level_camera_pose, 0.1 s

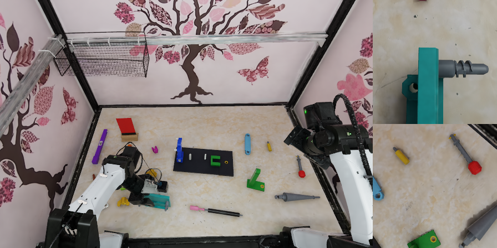R 398 597 383, 25 87 43, 73 12 -67, 89. L -132 799 293, 49 87 -11, -16 -4 -99, 47. Camera 894, 0 77 64, 100 0 0
R599649346525587543573512433089 L467700323549587489484496401047

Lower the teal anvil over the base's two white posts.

R599649346525587542573512433089 L468700325549587492484500401047
